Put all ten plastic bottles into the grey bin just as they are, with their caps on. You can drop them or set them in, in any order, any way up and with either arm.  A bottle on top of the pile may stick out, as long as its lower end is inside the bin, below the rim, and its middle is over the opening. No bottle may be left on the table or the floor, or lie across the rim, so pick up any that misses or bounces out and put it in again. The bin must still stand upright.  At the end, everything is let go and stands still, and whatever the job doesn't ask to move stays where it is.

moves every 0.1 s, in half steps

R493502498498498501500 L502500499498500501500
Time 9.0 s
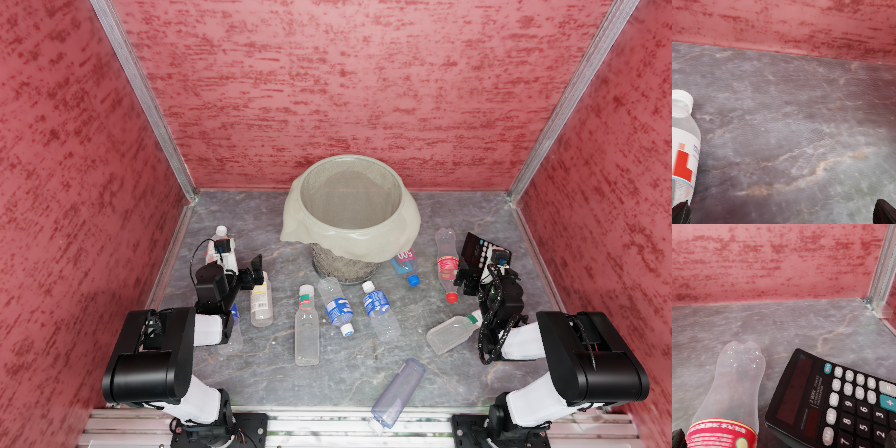C551 R594689373513519597599499487090 L436694379510532594599487494090

R488502496496498500500 L502502499494500500500
R477504492491496499500 L503502497489498500500
R466502490487494499500 L503498497486498501500
R461500488485494500500 L508490499484498502500
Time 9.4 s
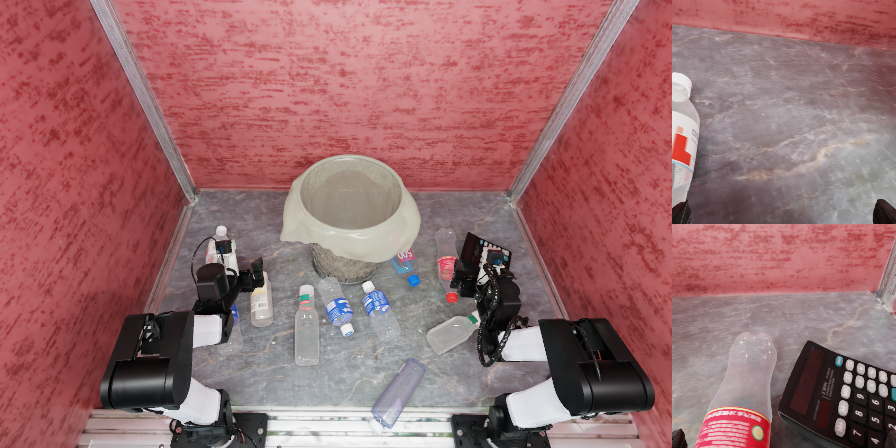C551 R590690371510524597600498490090 L436695378510538592599486495090

R463506487482496498500 L509494496477498503500
R460510486480496499500 L512502491470498501500
R460510486478496498500 L511510485464496501500
R457506483476496499500 L511512479462496502500
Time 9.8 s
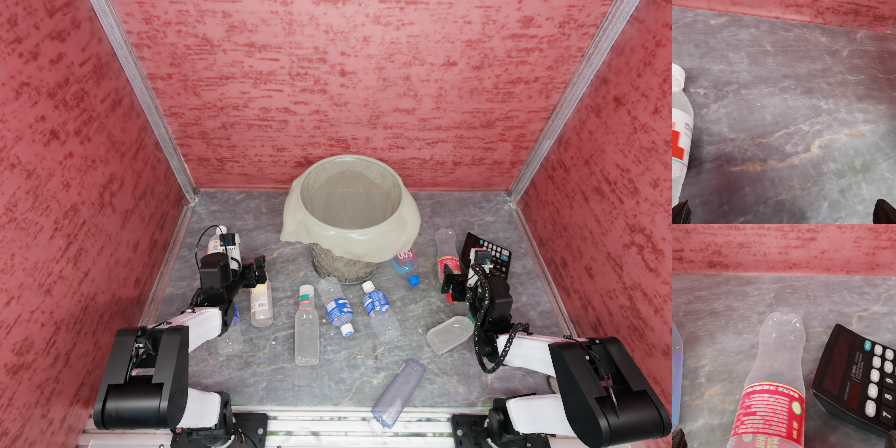C551 R582691369505532595600497496090 L438694377509549587599487497090

R456506481476496499500 L511514474458496504500
R454508477474496500500 L507514469456494502500
R453512473471496498500 L508512467456494502500
R451510468470496499500 L509510462454494503500
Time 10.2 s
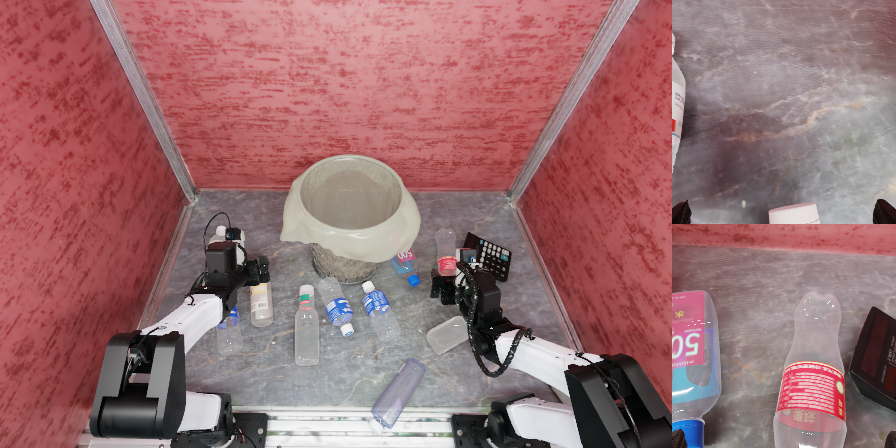C551 R573691366499543590600496503090 L441695375507565575599488501090

R447506465469496497500 L509508458454494503500
R445506459467496498500 L510504455452494504500
R445506453464494497500 L509504451450494505500
R445504447462494496500 L510508449446494506500
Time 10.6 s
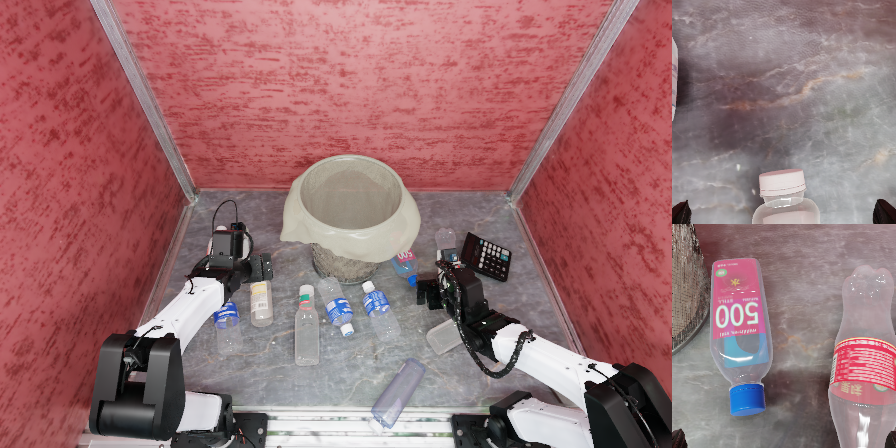C551 R561692361492556582599496512090 L443693371506579562599490504090

R442502441461494494500 L510514442442494506500
R441500437461494494500 L508516439440492506500
R444502434460494492500 L507512435442492506500
R467508444467500492500 L503510443453494506500
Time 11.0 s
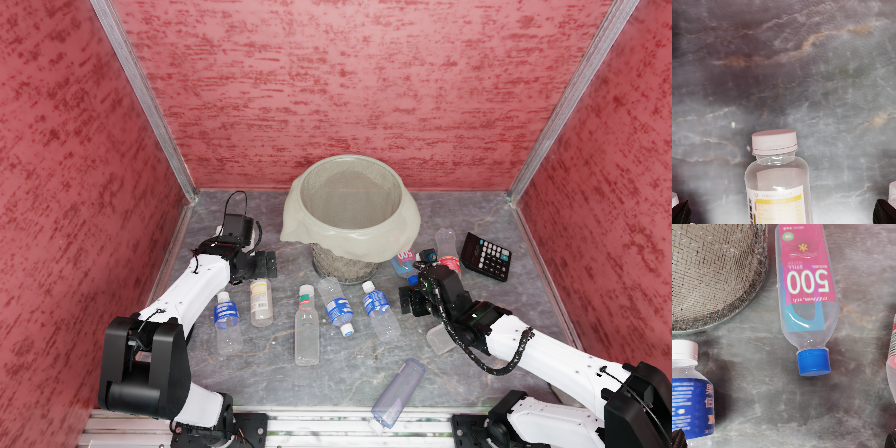C551 R548690353486569571598498521090 L446693367503591542599493508090

R469514443464500491500 L502510445457494506500
R465516439463498489500 L503508447457494506500
R455508440466496490500 L505504453462494507500
R458506442469496493500 L504502460468496506500
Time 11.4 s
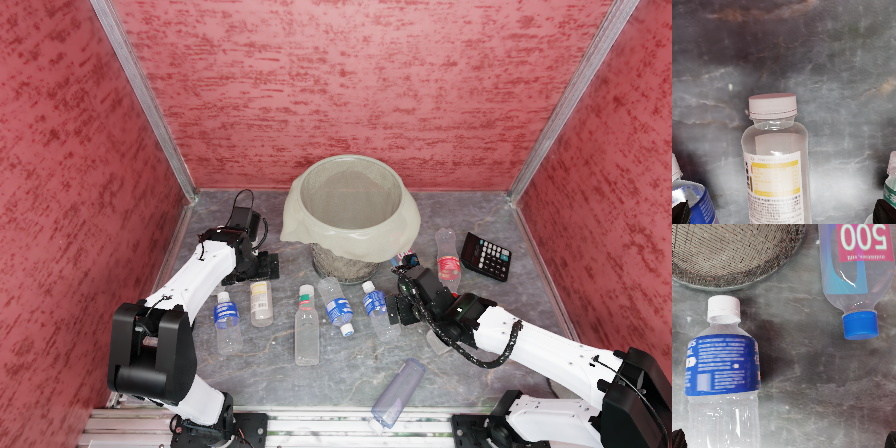C551 R540691345485580559596498526090 L447693362501596526599496510090

R469508448472498494500 L499502464474496506500
R477508453476498492500 L497502471478496504500
R480506461478500494500 L497500475483496505500
R483502468483500494500 L498500479484498504500
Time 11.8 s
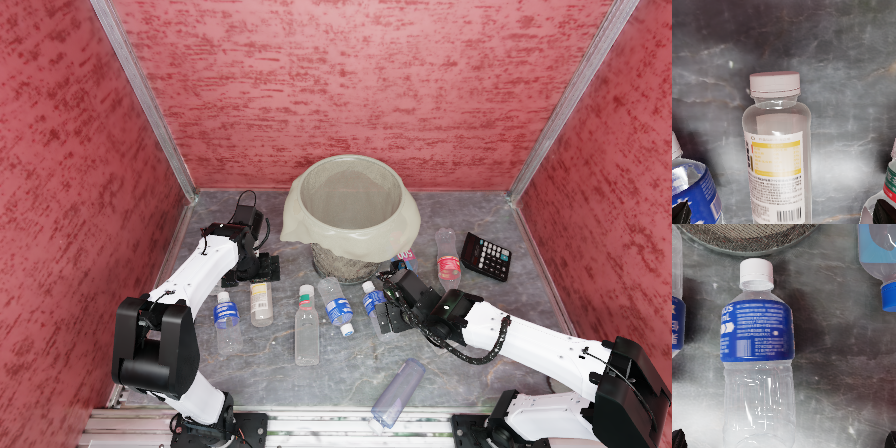C551 R535692339486586549596499529090 L447693359500598519599498512090

R491500478488500496500 L498500484488498503500
R494500479490500497500 L499500486488498503500
R493500481490500497500 L497500488491498504500
R488498481490500497500 L497500488493498503500
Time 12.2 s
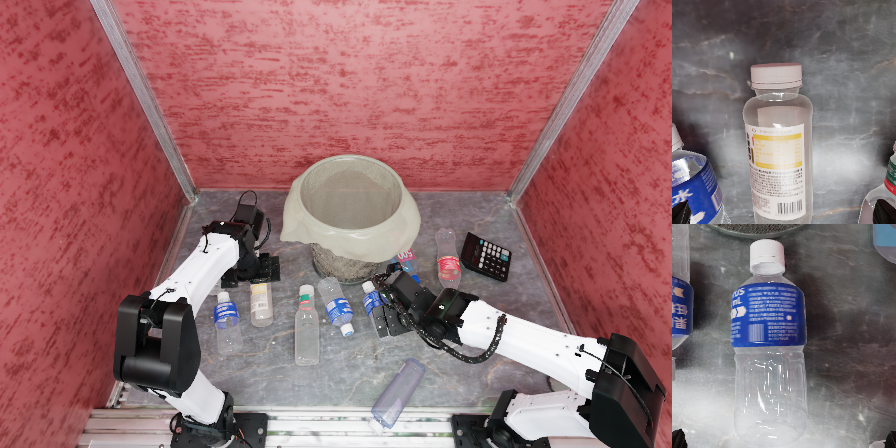C551 R533692337486588545595500530090 L447693358499599516599499512090

R484496482490500497500 L498500490493500503500
R486498480490500497500 L499500492
R491498482492500497500
R497498486494500496500
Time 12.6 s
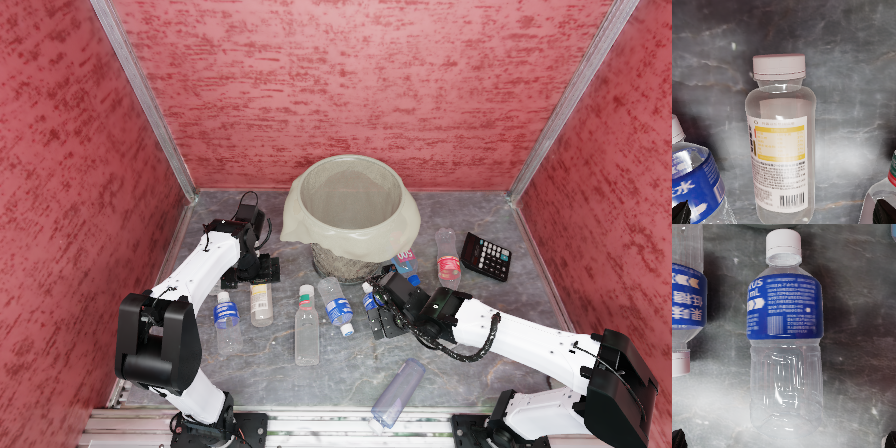C551 R531692335486589542595500531090 L447693357498599513599500512090

R501496491
R500496494
R500496496
R500496496
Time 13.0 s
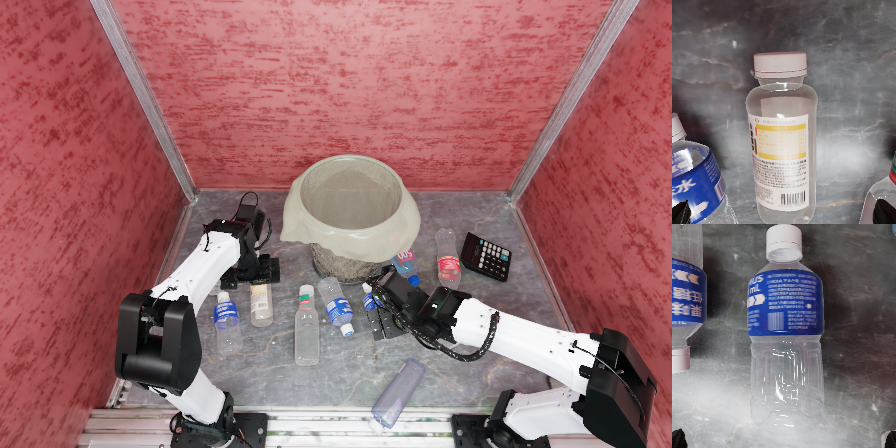C551 R531692335487590542595500531090 L447693357498599513599500512090

R500496496
R501498497
hold
hold
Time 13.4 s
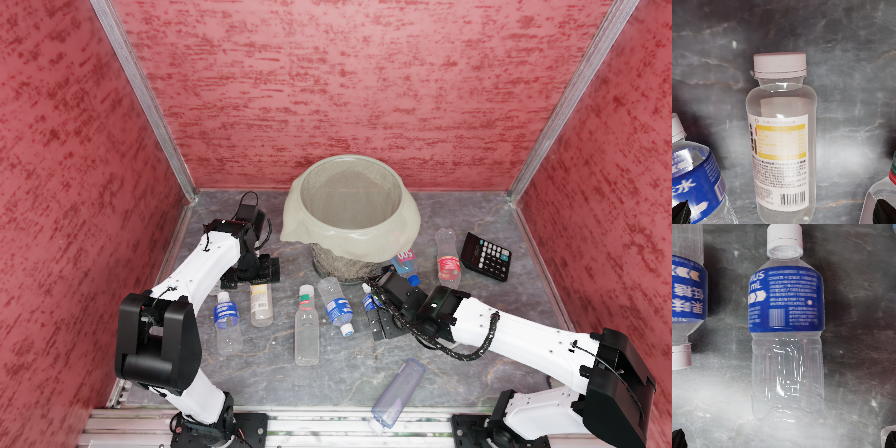C551 R531692334487590541595499531090 L447693357498599513599500512090

hold
hold
hold
R496516512
R494534522
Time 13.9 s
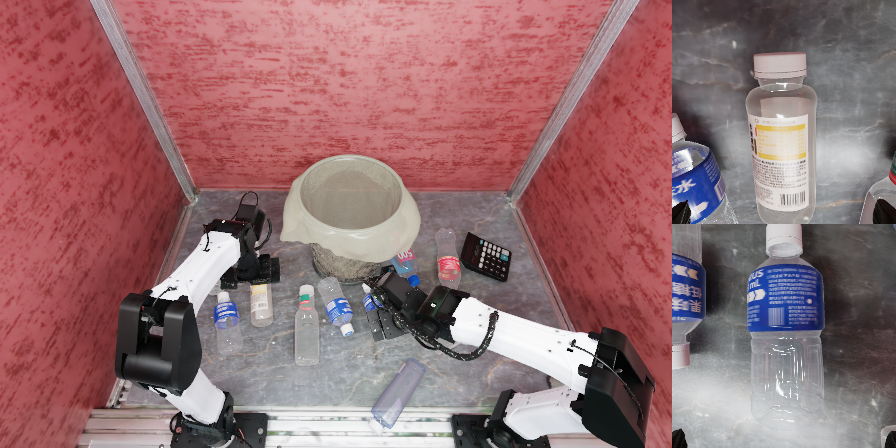C551 R531693334488591541595499531090 L447693357498599513599500512090

R492556533503498501500
R489572539
R492578540
R488574539503496503500
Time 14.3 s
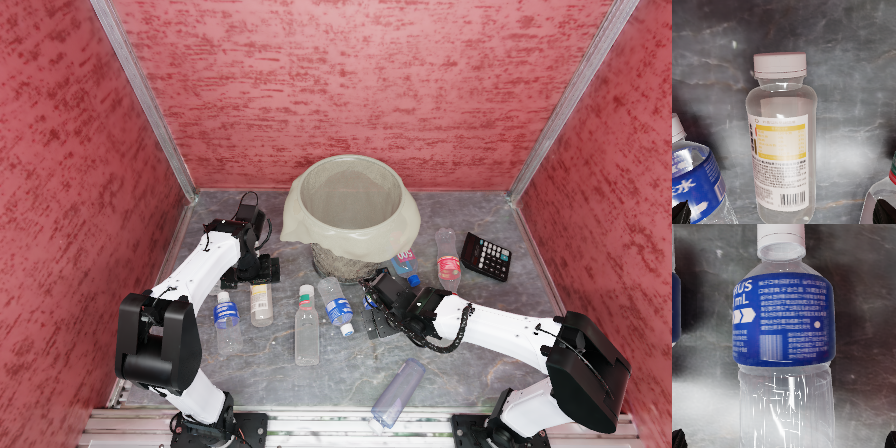C551 R529704339490591540595498530090 L447693357498599513599500512090

R485562534504496505500
R488552530504496505500
R491542525504496505500
R495536521503496503500
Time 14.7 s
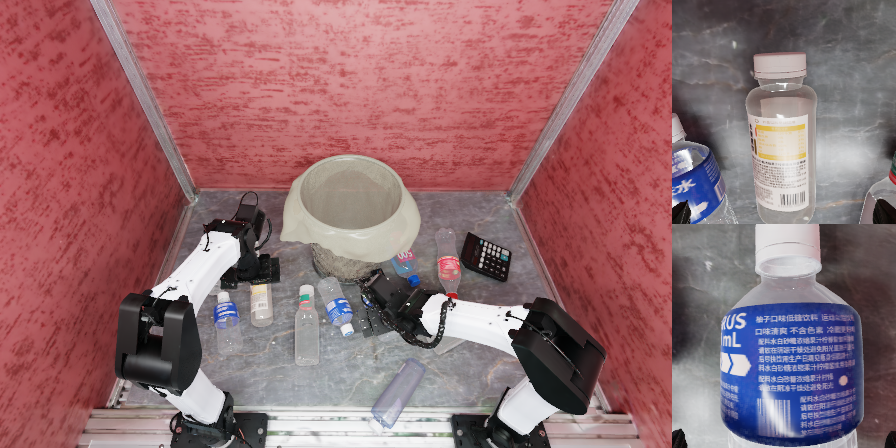C551 R527711343488591541595499530090 L447693357498599513599500512090

R499528513501496504460
R504524509501496502460
R506518504500496500460
R507516502500496500460
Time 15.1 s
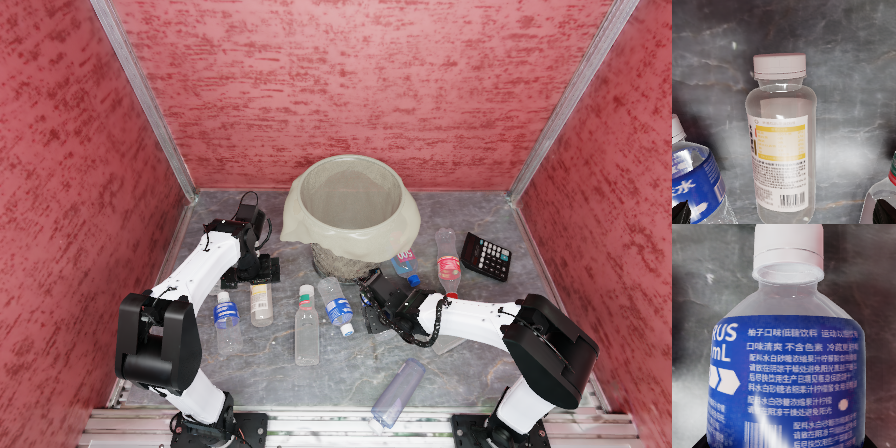C551 R526712345487590542595500531059 L447693357498599513599500512090

R512498491499496498460
R517482483499498498460
R522450470502498499490
R527418459504498500490
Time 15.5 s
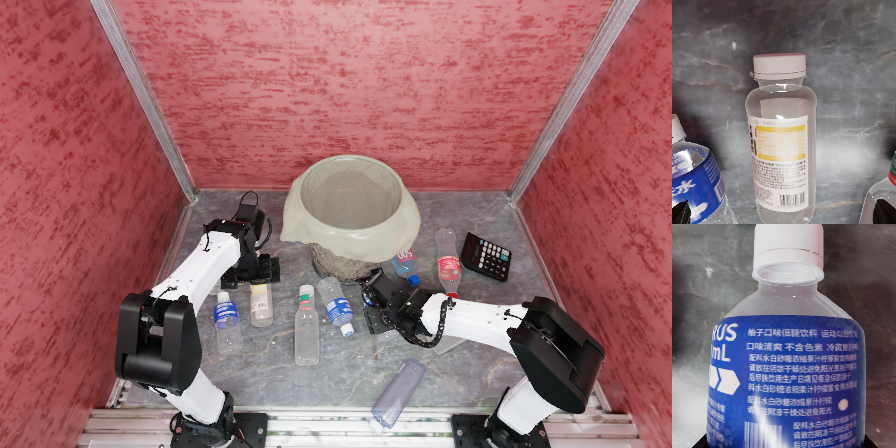C551 R527709343486590542595500531059 L447693357498599513599500512090

R527390455515498505490
R528380452522498506490
R533372459529500508490
R538368466533502508490
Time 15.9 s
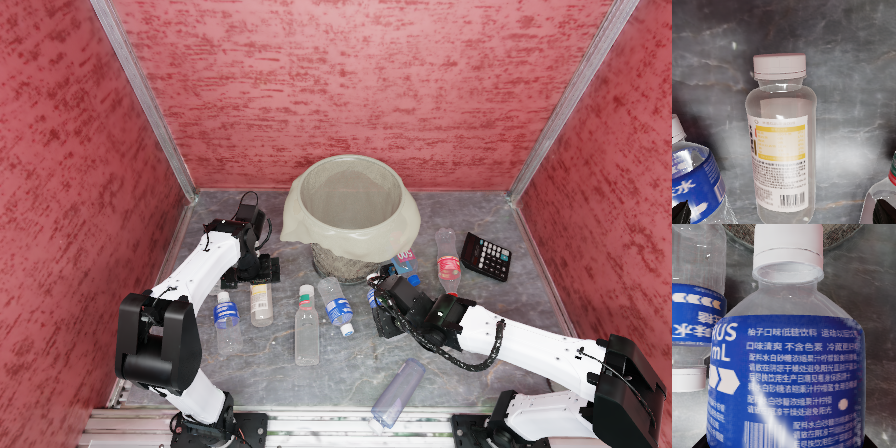C551 R529688336478583551594503534059 L447693357498599513599500512090

R535364480536504509490
R530356495539506511490
R520350513539506511490
R515348526539506511490
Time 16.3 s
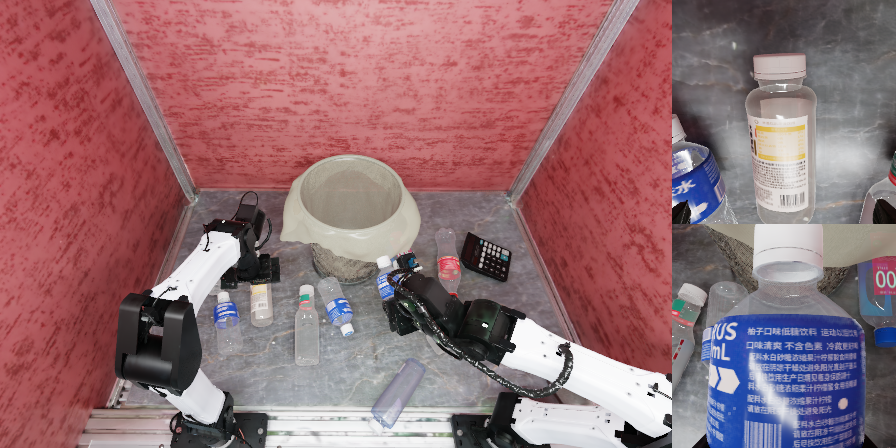C551 R531666335472570566594505534059 L447693357498599513599500512090

R504354542538506509490
R497358553537504507490
R487366570536504505490
R477376584536502505490
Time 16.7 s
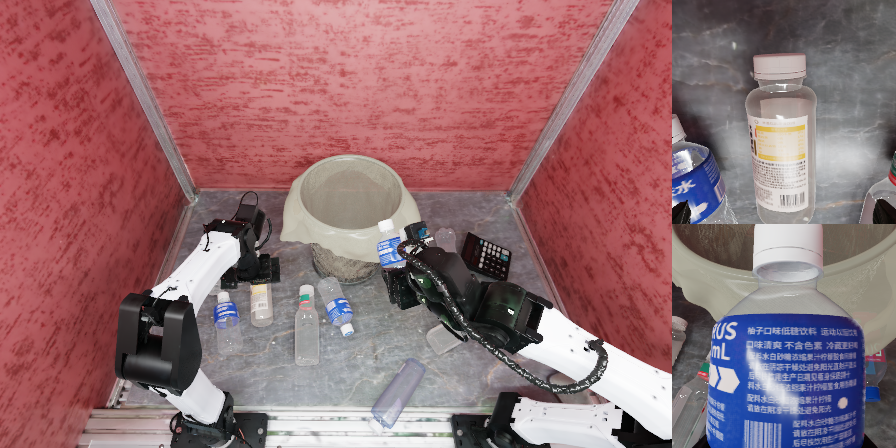C551 R528643342469557576594505534058 L447693357498599513599500512090

R471388600535502506490
R464390609535502508490
R461402603533500508490
R461414593532498509490
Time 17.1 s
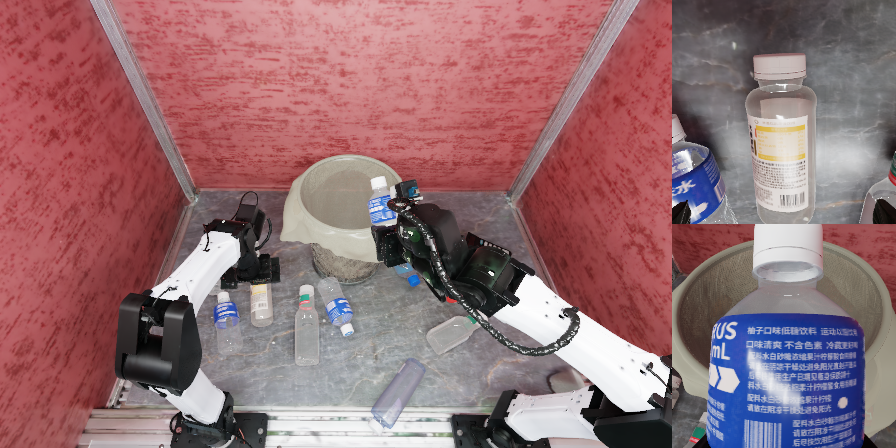C551 R523631358471546584595503531058 L447693357498599513599500512090

R465426585528496511490
R473438562523496510490
R473448567523496508490
R470454572523496508490
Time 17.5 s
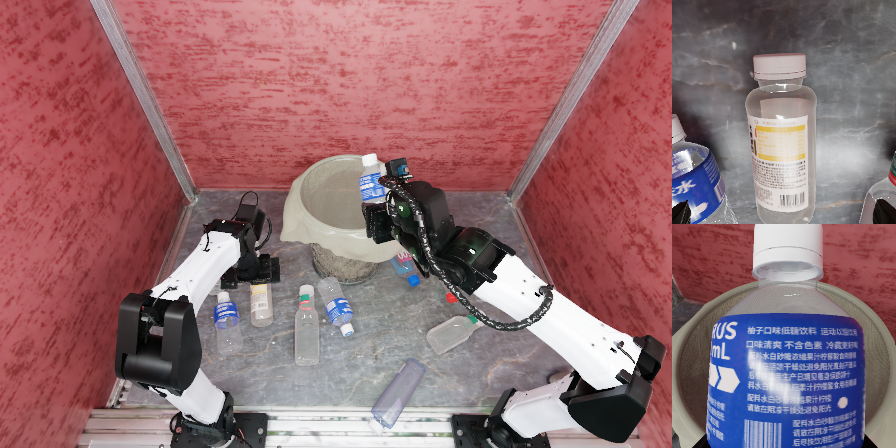C551 R519626368470539587595502532058 L447693357498599513599500512090

R466456589523498508490
R474462570520498507490
R473476567518498508490
R471486567518498508490
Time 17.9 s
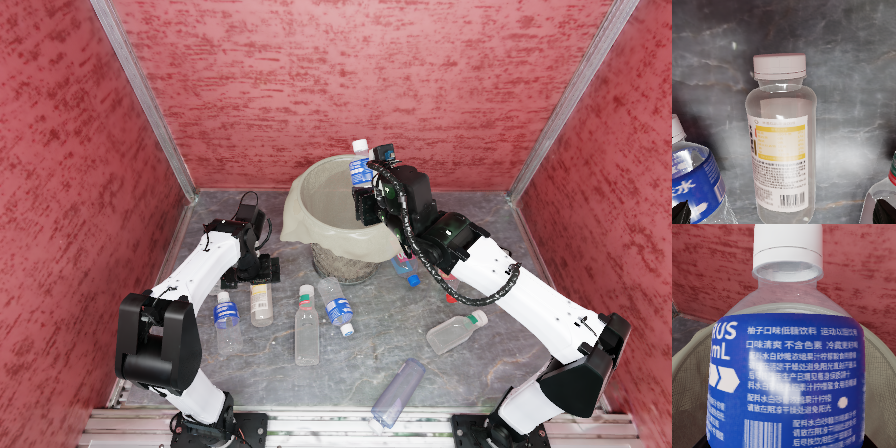C551 R514626379470536589595502531058 L447693357498599513599500512090

R469490579518498508490
R473492569516498507490
R479496556515498505490
R484490541516498507490
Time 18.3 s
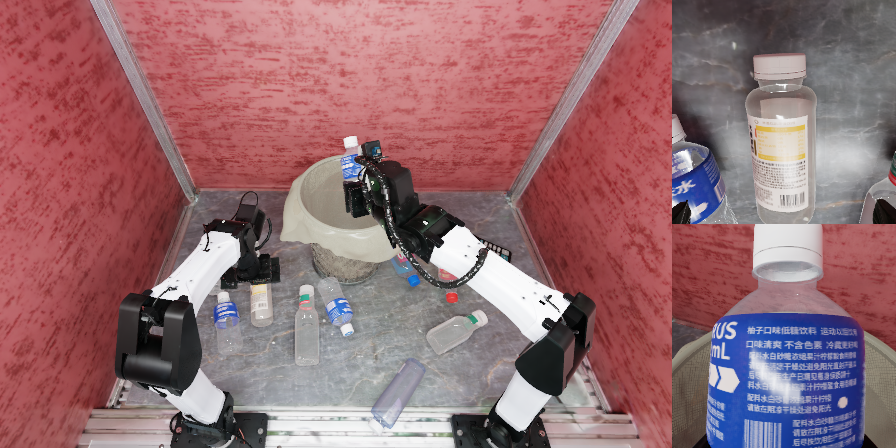C551 R510631388471535589595501531058 L447693357498599513599500512090

R485488538518498508490
R489490537516500509490
R492496533515500505490
R494502528512500504490
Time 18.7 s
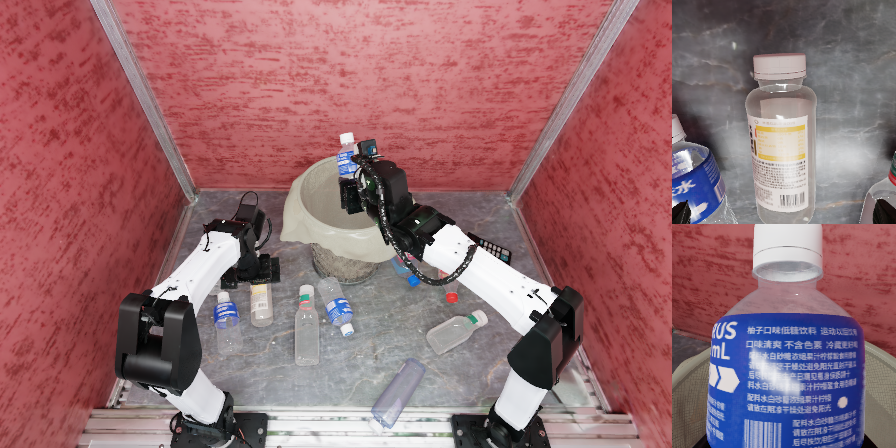C551 R508632392470531590595502531058 L447693357498599513599500512090

R497504525512500502490
R499508524510500503490
R501510523510500503490
R501514523509500501490
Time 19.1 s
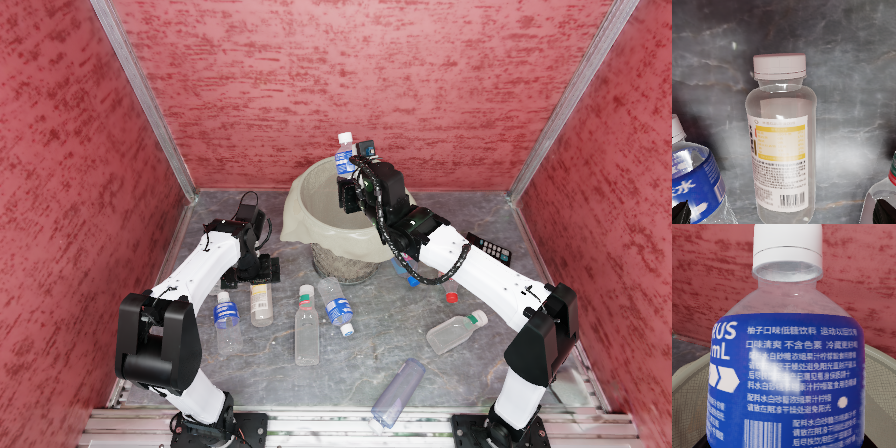C551 R507633394470529591595502531058 L447693357498599513599500512090

R500512522509500501490
R500506517507500502490
R503502514507500502490
R505500513507500502490
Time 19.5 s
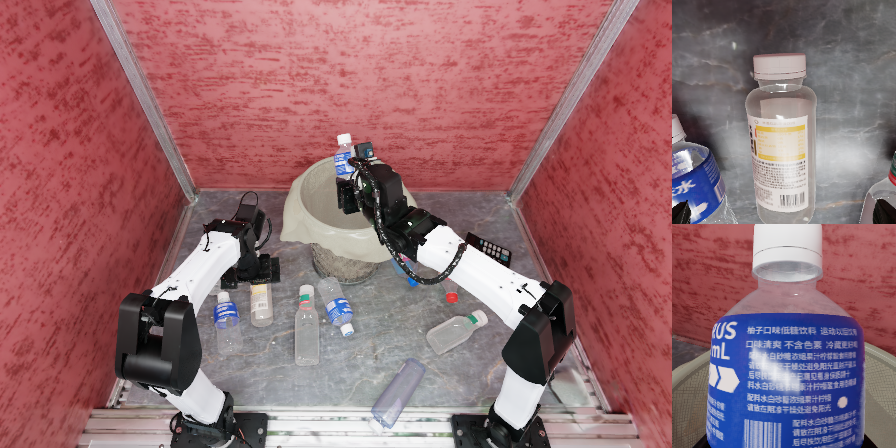C551 R506634394470528591595502531058 L447693357498599513599500512090

R505500513507500502490
R504500511506500500490
R504498509
R500496506
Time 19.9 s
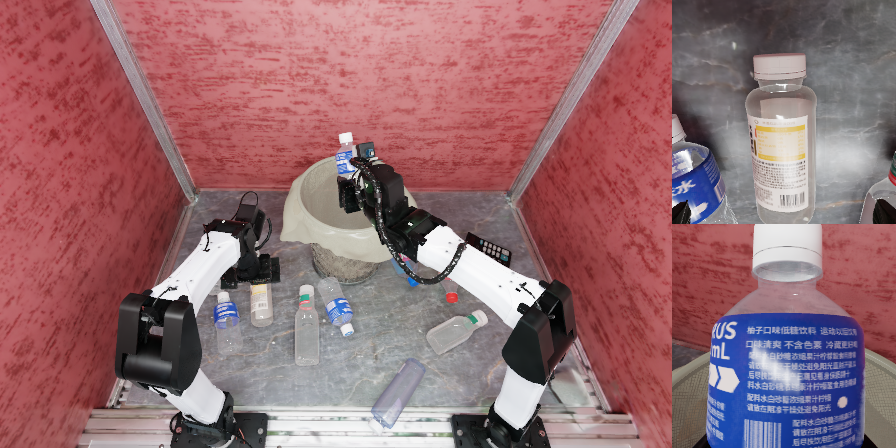C551 R507634396470526592595501531058 L447693357498599513599500512090

hold
hold
R500504500
R500504500
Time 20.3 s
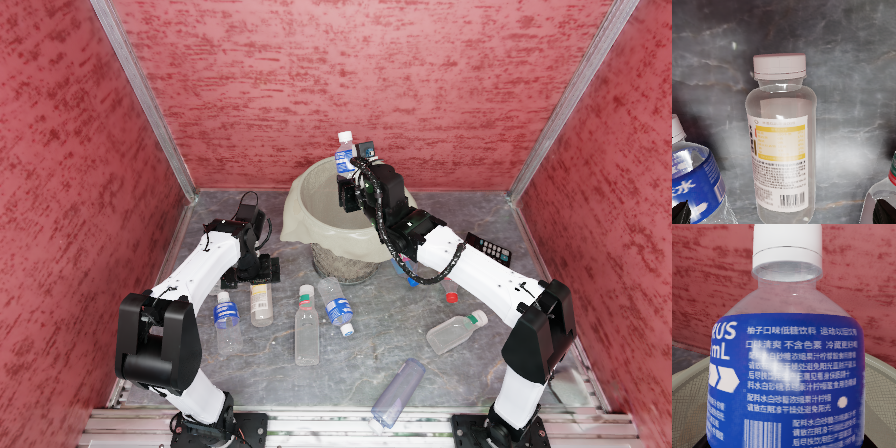C551 R507634396470525592595501531058 L447693357498599513599500512090

hold
hold
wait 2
R500500500500500500533 L499520503500496500500
R500500500500500500533 L498538505500492500500
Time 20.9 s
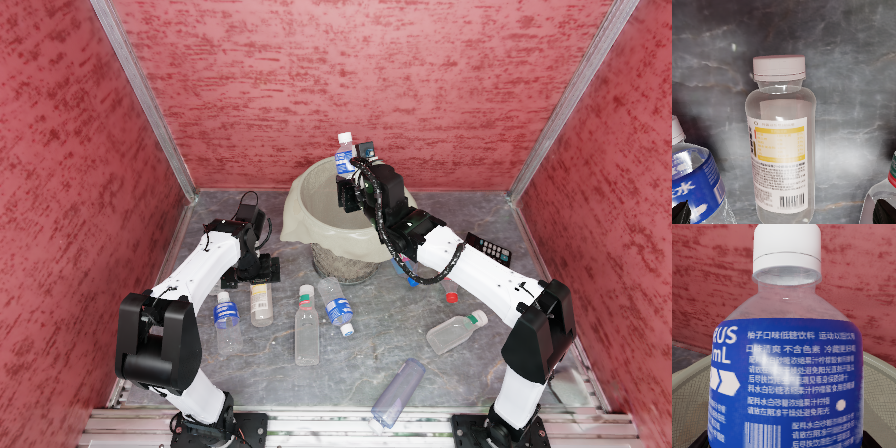C551 R507634396470525592595501531075 L447693358498599514599500512090

R503496486498500501528 L498564505499490498500
R509490473 L495582504497490499500
R515486445492500497500 L496582506500492500500
R521472418490500496500 L496576512
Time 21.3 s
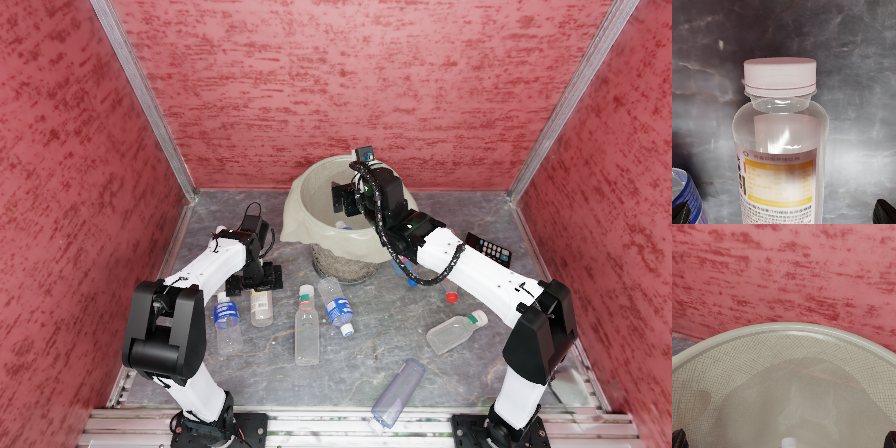C551 R508638394470530591595499531089 L447705358498599511599500515090

R522456425 L498550512
R522452414494500500500 L496538512
R525470411490502497500 L497532510
R527490410487504494500 L495536504
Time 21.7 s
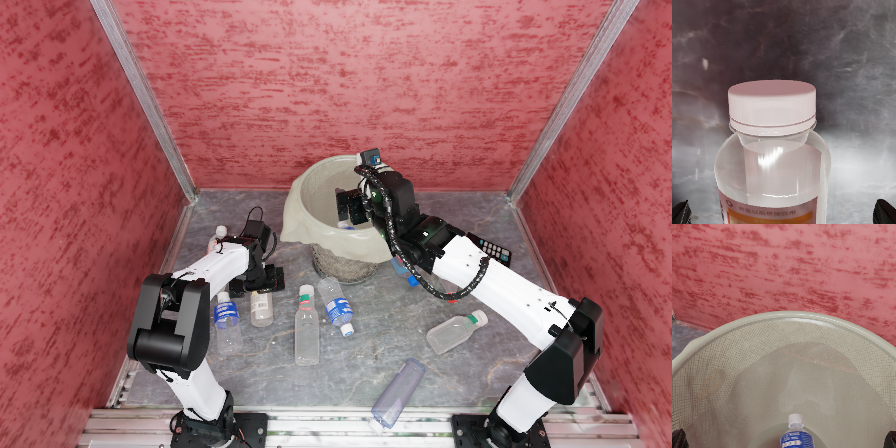C551 R510632383469532589594499533089 L448710360498599514599499515090

R528498401484504493500 L495536498
R531502399483504494500 L494532496
R533504403483504494500 L494526496
R532518406482504492500 L493524494498498501460
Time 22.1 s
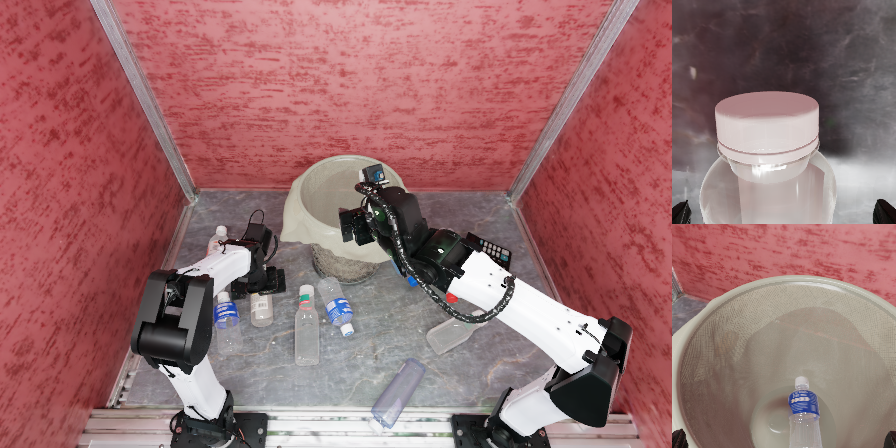C551 R512633369469540586594498534089 L448713361499599514599499515081

R530532407480504493500 L493522492496498501460
R526536419482504492500 L492520490496498501460
R520548425480504493500 L492518490496498500460
R517554433480504493500 L492518490496498500460
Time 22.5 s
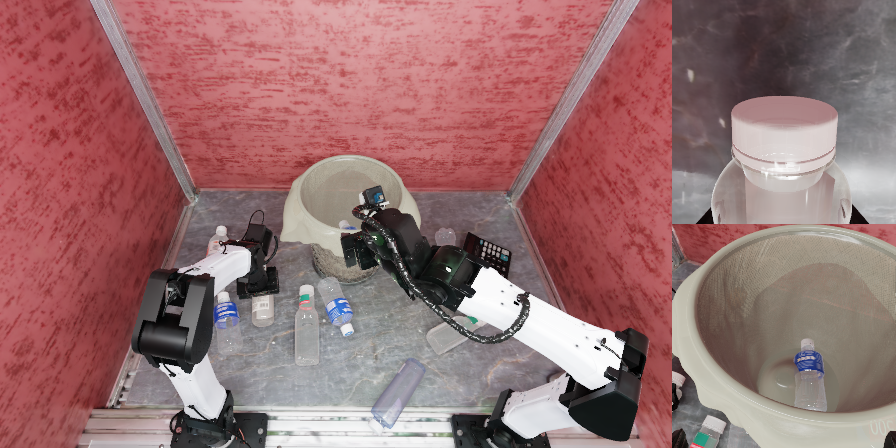C551 R512640358470550582593497536089 L448714361499599515599499515055

R516546442483504496500 L492518490496498501460
R514552447483504496500 L494500490496498501460
R510554449484504498500 L493482488
R509538458488504498500 L493478488
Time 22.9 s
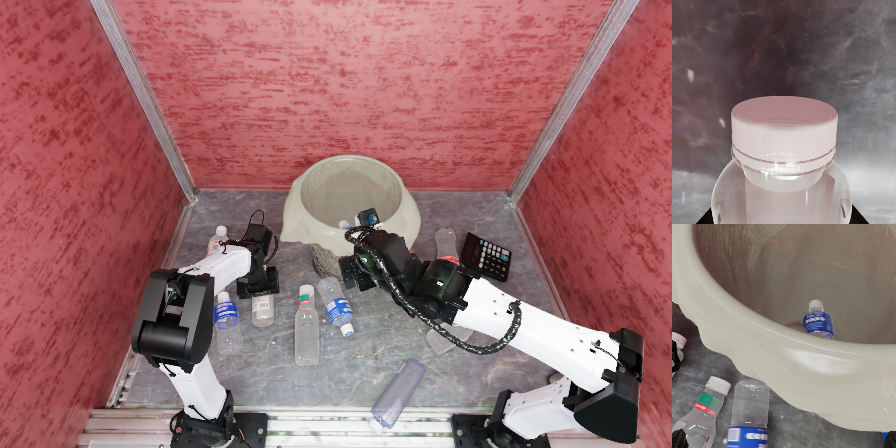C551 R512651351472559576593496537089 L448714361499599514599499515055

R506540461488504498500 L496450491498498501490
R505544464489506500500 L499420498504498499490
R505540468489504500500 L501418502
R503540469488504498500 L505406507512500497490
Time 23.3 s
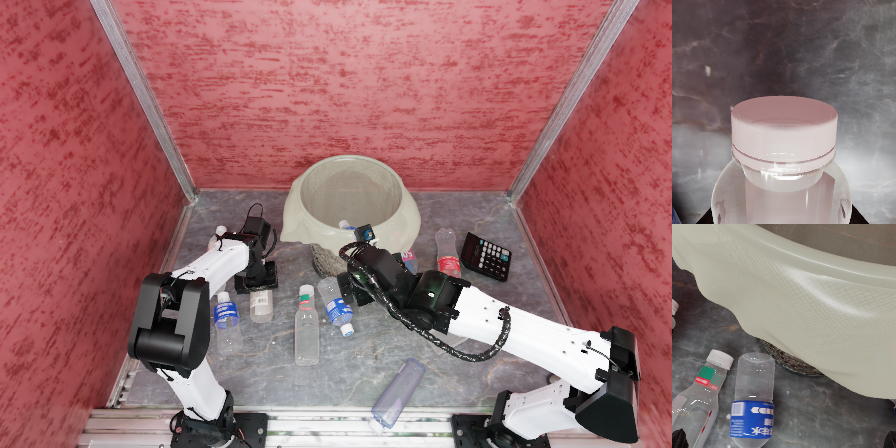C551 R511659347474564572593497537089 L448706362499599515599499515055

R500536472491504499500 L510406504511502496490
R497544471488502498500 L512412502511502496490
R497552471488502496500 L513404506515504494490
R494550474488502498500 L517400506517504495490
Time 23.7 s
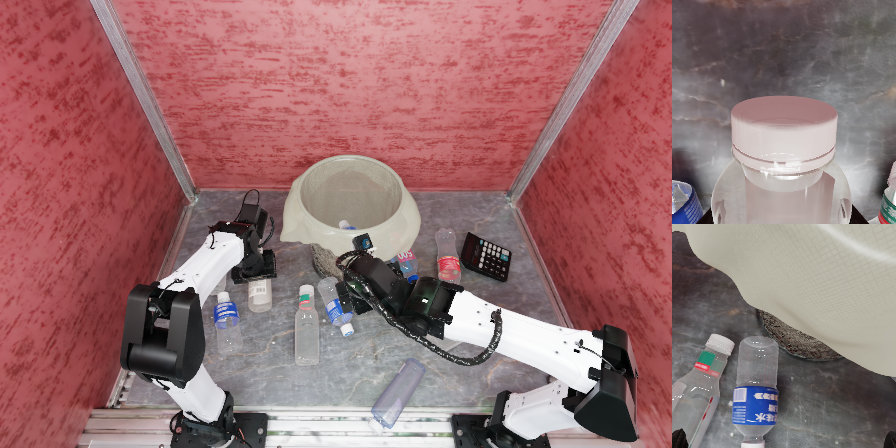C551 R511665344475568569593497536089 L449695364500598521599497515055

R493548472488502498500 L523396508517506495490
R492544473489500500500 L524392508521506494490
R490540476491500499500 L522392506520506492490
R491538478491500499500 L520390503520506492490
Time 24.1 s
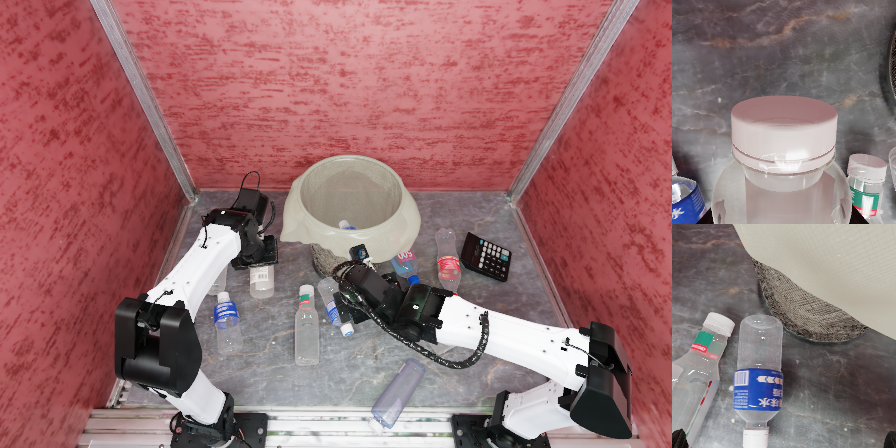C551 R510672342476571566593497537089 L452681368503595530599494512055

R493528481494502500500 L517412500517506493490
R495526481494502500500 L521412498519506493490
R494526479494502500500 L522410496521508494490
R493532477492500501500 L525394503525508492490
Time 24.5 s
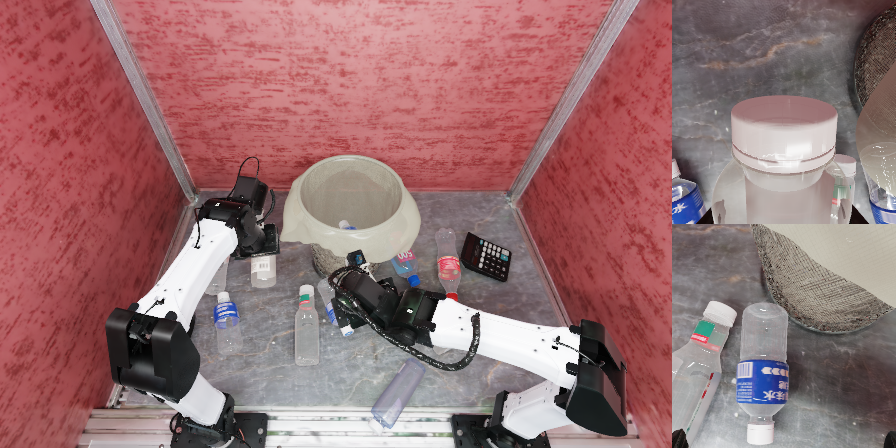C551 R509676340477573564593498537089 L455671369505592538599491508055

R495528481493500498500 L520404503523506493490
R496528480493500498500 L520402503525506492490
R495526481494500500500 L523404499525508492490
R496528478494500500500 L527394502527508492490
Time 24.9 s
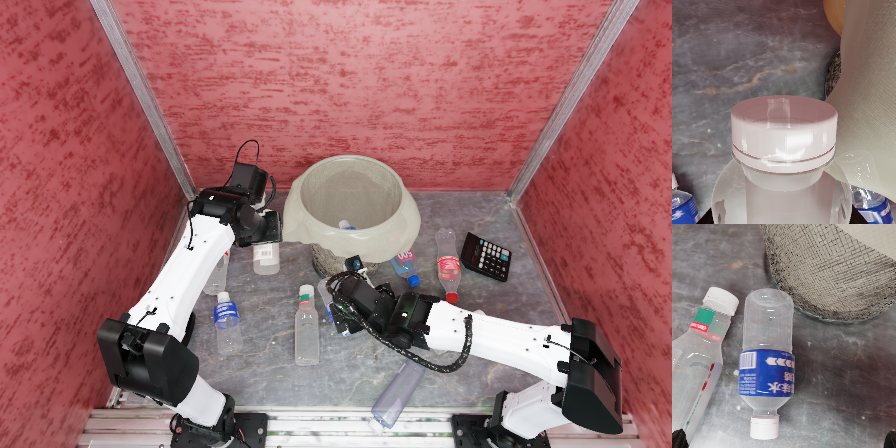C551 R509680339477575562593498537089 L458659372509588547599487504055

R497524482494500500500 L522402500525508492490
R495522483493502498500 L524402501527508492490
R495522483493502498500 L527404502527508492490
R495526481493500498500 L535394506530510490490
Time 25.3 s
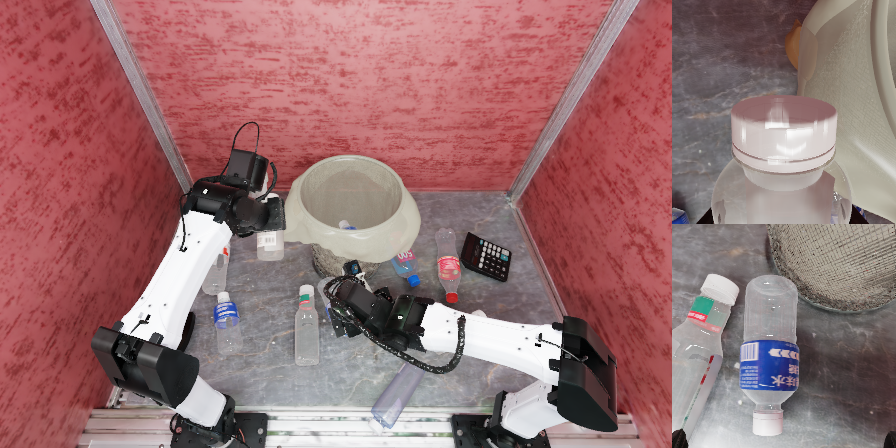C551 R508684338478577560593499537089 L463647374514582556599484499055

R496520480 L527406504529508491490
R497518482 L530412510527508492490
R497520482496500500500 L536414514529510491490
R497522482 L546400523532512489490
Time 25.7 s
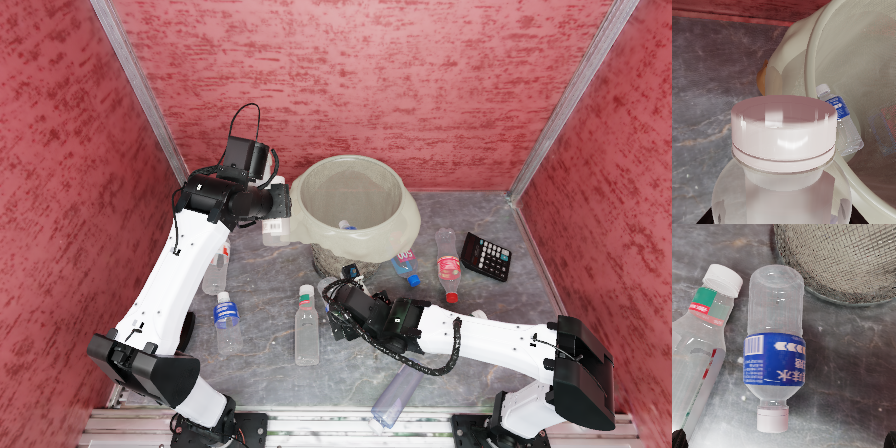C551 R507686337477578558593499537089 L467635375519574564598481493055

R500520483495502498500 L539420521529510491490
R500518483 L544428530529510491490
R500516483495502498500 L553432535529512491490
R500518483 L564418543532514489490
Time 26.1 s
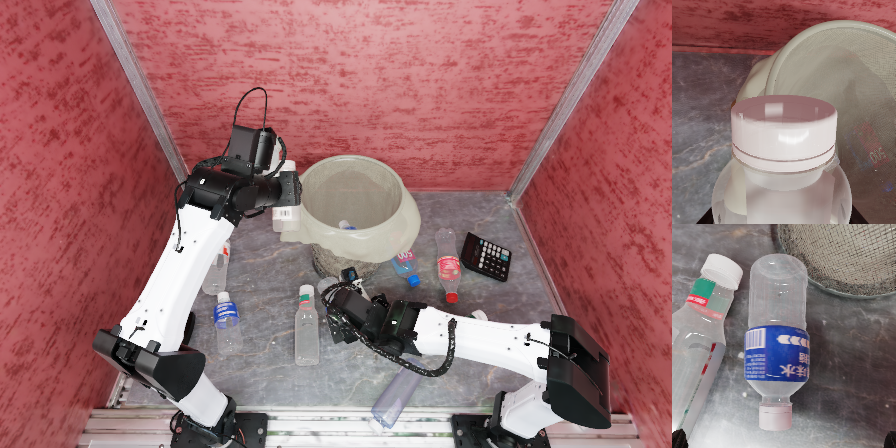C551 R507688336478579557593500537089 L474627379525567570597478486055

R500516485 L553424537530510490490
R500516485495500498500 L556436538529510493490
R500516485 L564448541528510493490
R500516483 L576452552528512493490
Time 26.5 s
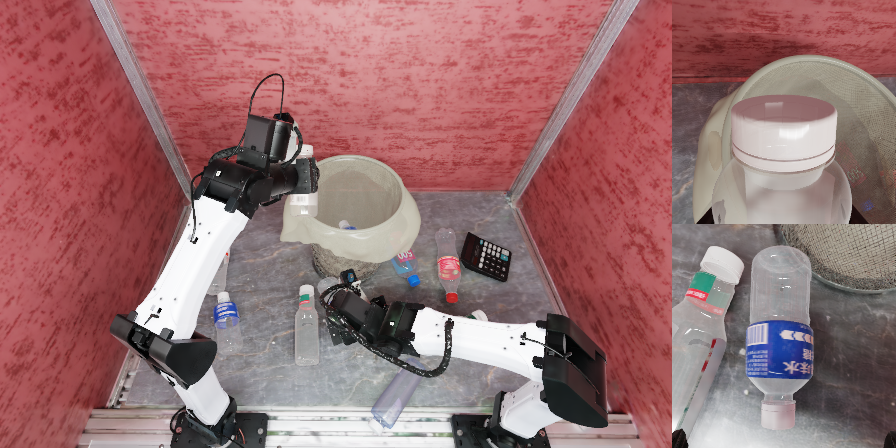C551 R506690335478580556593500537089 L484622384531560574595477479055

R502514484 L561458545526510494490
R502512484 L554472545523508497490
R502512484497500497500 L554480545521506498490
R502512484 L566488552521508498490
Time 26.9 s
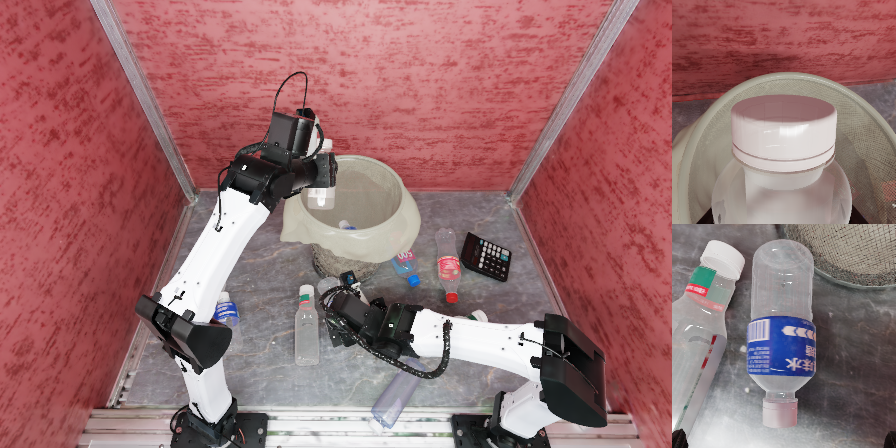C551 R506691334478580556593500537089 L494624391535557575594478473055

R503512486 L557488542519506499490
R503512486 L547494537517504500490
R503510486 L537486533516504498490
R503510486497502497500 L533480530516504498490
